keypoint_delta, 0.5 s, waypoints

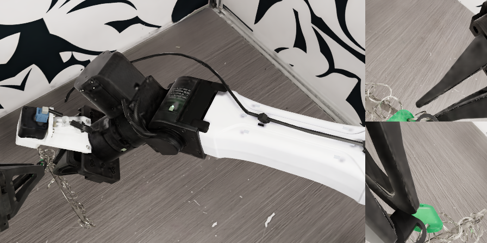R -184 512 225, -79 60 -12, -14 2 99, 13. L -216 483 199, 50 57 65, 86 -38 -34, 17. Camera 753, 0 86 50, 100 0 0

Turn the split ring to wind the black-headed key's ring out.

R500500500499500504501500496 L500500500494503502507497498
